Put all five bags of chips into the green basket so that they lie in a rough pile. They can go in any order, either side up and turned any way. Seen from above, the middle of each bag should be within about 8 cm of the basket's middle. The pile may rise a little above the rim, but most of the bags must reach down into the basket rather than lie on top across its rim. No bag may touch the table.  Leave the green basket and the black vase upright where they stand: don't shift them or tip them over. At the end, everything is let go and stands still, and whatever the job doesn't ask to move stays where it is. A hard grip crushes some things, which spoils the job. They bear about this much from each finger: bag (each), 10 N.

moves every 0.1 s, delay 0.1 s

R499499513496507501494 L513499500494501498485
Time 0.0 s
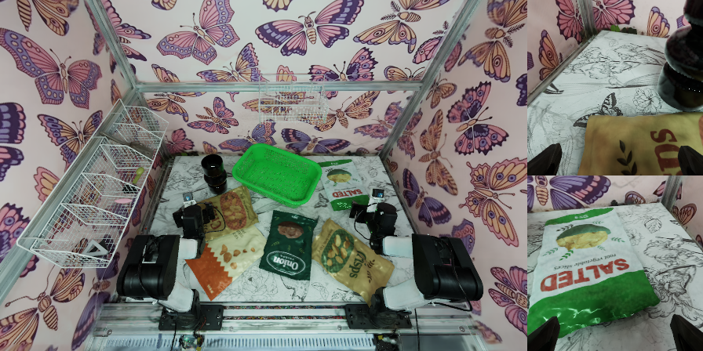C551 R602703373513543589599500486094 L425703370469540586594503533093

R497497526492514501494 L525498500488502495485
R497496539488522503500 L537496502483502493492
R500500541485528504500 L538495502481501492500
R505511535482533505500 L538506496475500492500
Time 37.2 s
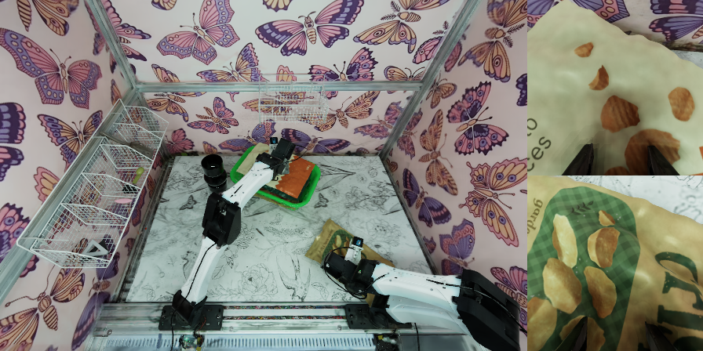C551 R575721319523578558593500463045 L510688412500574567600494506041

L493547507492494507500
L492544504494495507500
L492528504497496505514
L493514506501496503506
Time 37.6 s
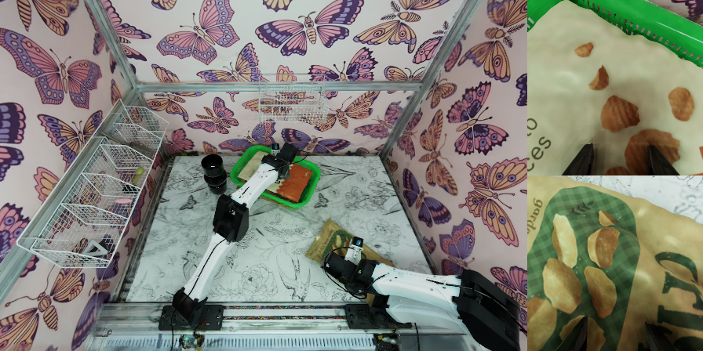C551 R575721319523578558593500463045 L510701411495580559600501507046

L494507508503496501500
L495507509503496501500
L495505509503496501500
L496503510504496501500
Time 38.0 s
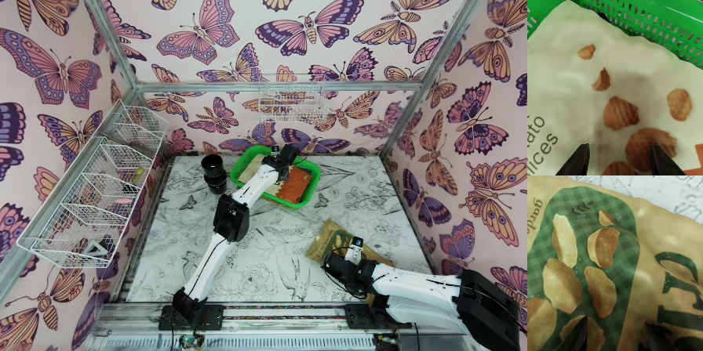C551 R575721319523578558593500463045 L509702411494581559600502508048

L496503510504497501500
L497504508503498501500
L499504505
L500503502
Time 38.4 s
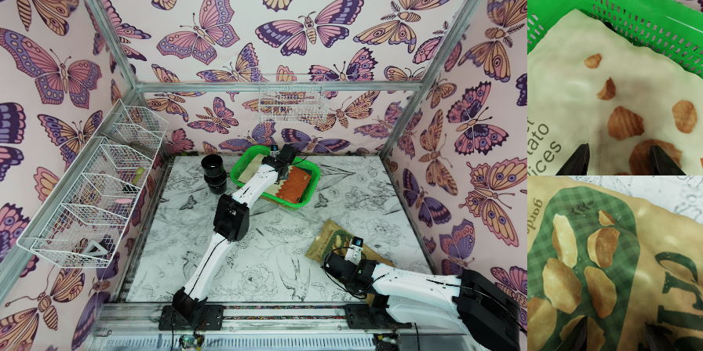C551 R575721319523578558593500463045 L508702413492579561599502511048

L501502501
hold
hold
hold
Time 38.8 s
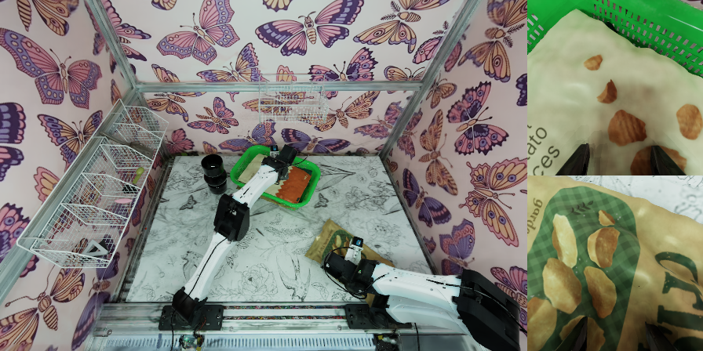C551 R575721319523578558593500463045 L508703414491579561599503511048

L501498499
L501498499
L501498499
L501498499
L501498499
L501498499
R499489501 L501493499
R497479502 L501487499
R489470507 L501476494
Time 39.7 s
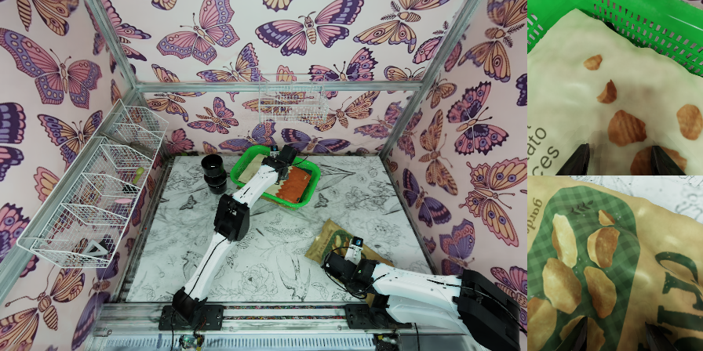C551 R574719319521580556593501464045 L508701414492578562599502511048

R487466511 L501472487
R487464512502501496500 L499473472496500502500
R488463511502501495500 L498469460496500502500
R495473507502501495500 L492465452497501502500
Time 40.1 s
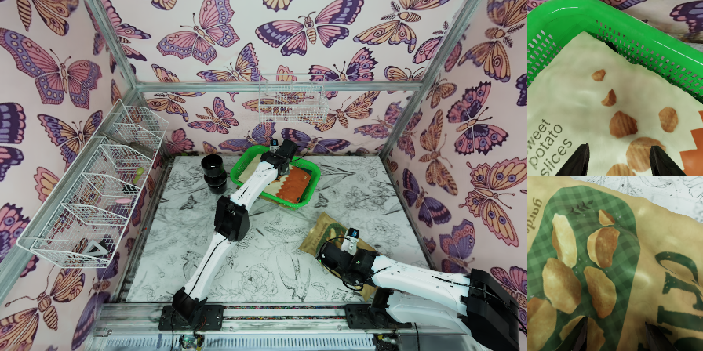C551 R566708323518580557593504464045 L508695410491579560599503511048

R503484503502501495500 L487452453
R509494500502501494500 L475452462505501497540
R509496500502501495500 L467461468507502496540
R506495502503501496500 L456477467506504497527
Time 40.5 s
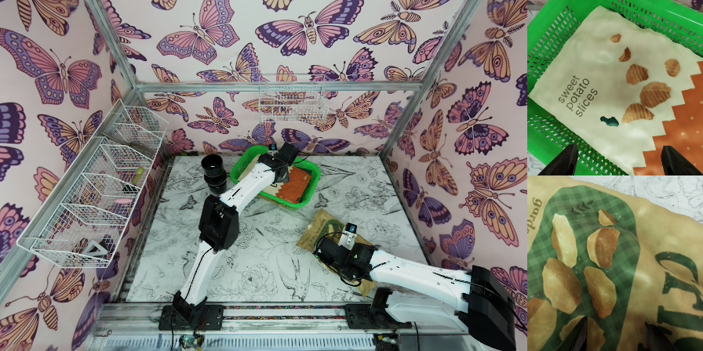C551 R566706323519581556593502464045 L502685393491581559600505508086

R506495502503501496500 L449485468506506497508
R505495503504501497500 L448489461507508496500
R504495504504501497500 L452490455508510496500
R502495504503501498500 L462490455508511495500
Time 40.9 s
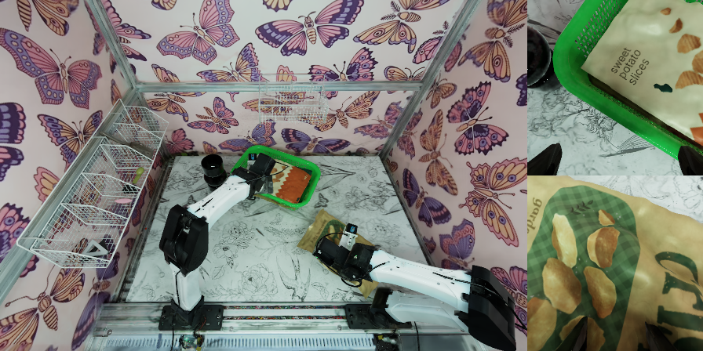C551 R566706323521580556593500464045 L483685381492580559600505507093

R501496503 L469490459508511495500
R500497502 L479492469506509496500
L485496475504508497500
L495497487503507498500
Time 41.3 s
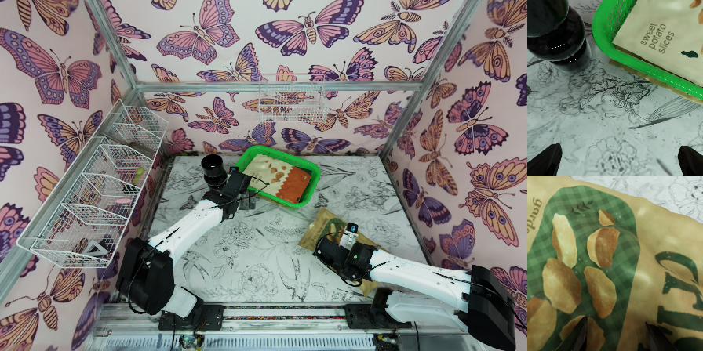C551 R567704324523579557593500463045 L470683366498577564600502500093

L500499493502505498500
L503498498501504498500
L503498498501503498500
L503498498501503498500
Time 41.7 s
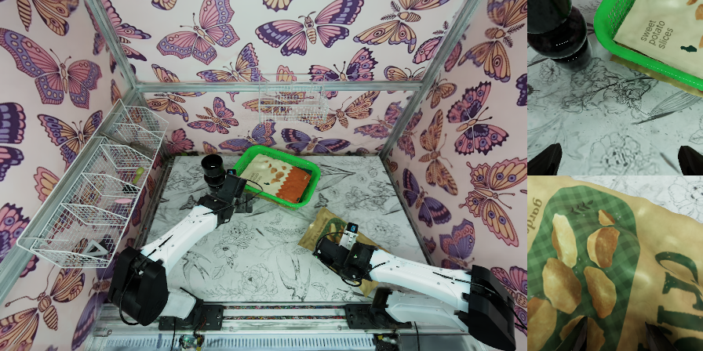C551 R567704324523579558593500463045 L469684364500576565600502498093

L502498498501503498500
L502498498
L501498499
hold
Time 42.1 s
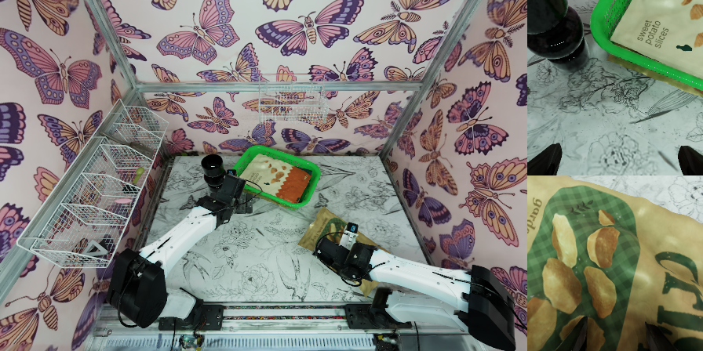C551 R567704324523579557593500463045 L470683364502576565600500496093

hold
hold
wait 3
R496488506500499500500
R492474512501497500500
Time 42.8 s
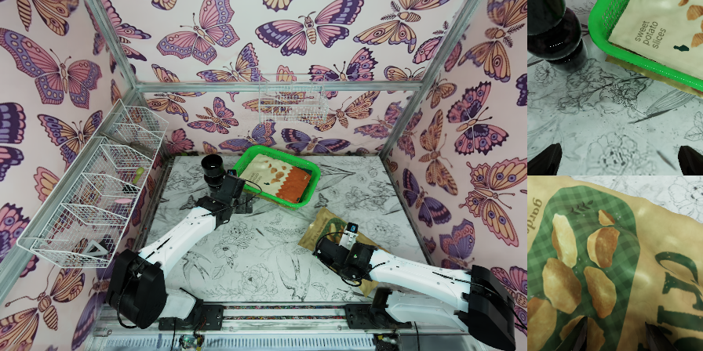C551 R567704324523579558593500463045 L470683364503576565600500496093

R483462524501496501500
R481459531500494499500
R475467540499493498500
R470474546498491497500
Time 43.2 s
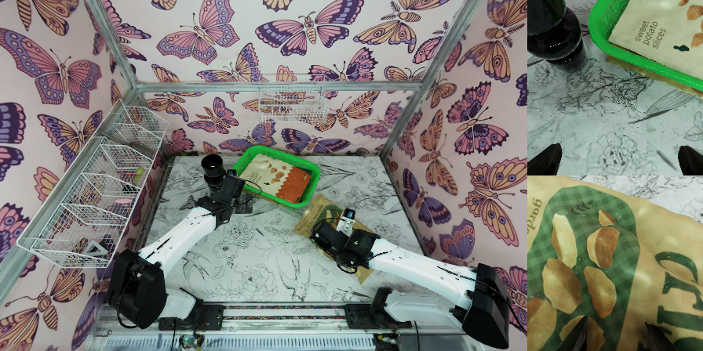C551 R560689335520577561594504465045 L470683364503576565600500496093

R463485554498489498500
R457490561499488500500
R452495566501488502500
R449498569502488502500
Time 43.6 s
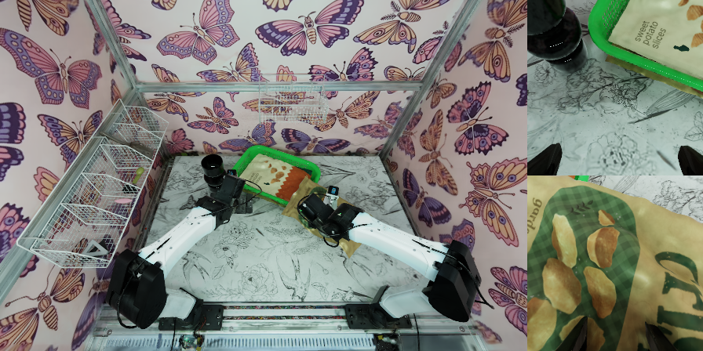C551 R551686351519577560596500471045 L470683364503576565600500496093

R447498570503488503500
R448498571503488504500
R449498571504488504500
R450498572504488504500
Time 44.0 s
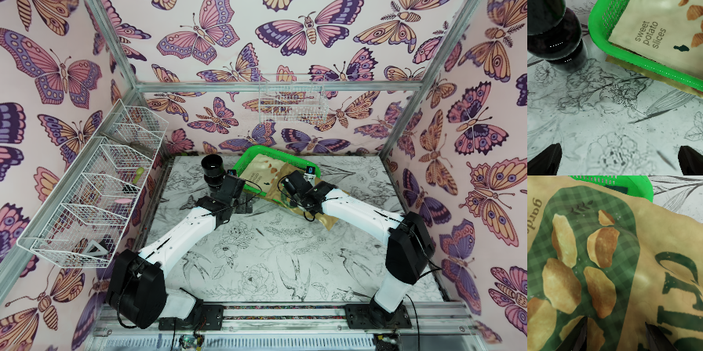C551 R533686376512576563598501480045 L470683364503576565600500496093

R450499570504488504500
R451500568503489504500
R458502559502491503500
R465505549501492501500
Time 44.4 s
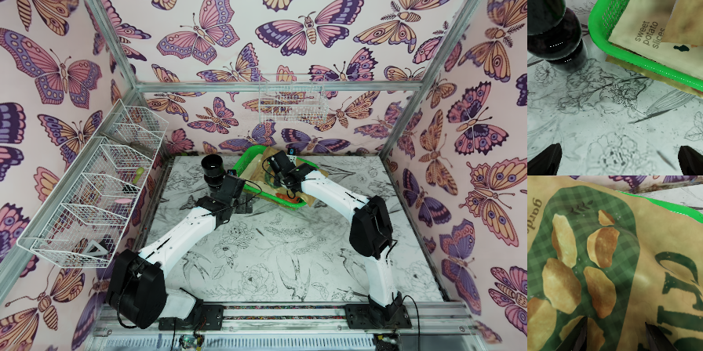C551 R517685399504573569599506488045 L470683364503576565600500496093

R477517533497494498500
R485527523494495497500
R494535512492497496500
R500539505492497496500
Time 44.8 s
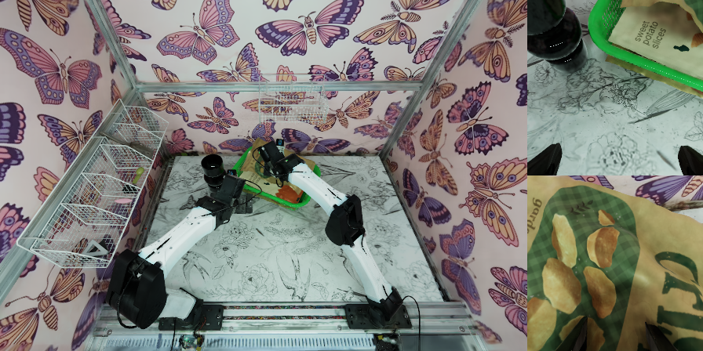C551 R510689409502573568599505491045 L470683364503576565600500496093

R503529500493498497514
R501517501496498499506
R500511502498498500500
R499510503
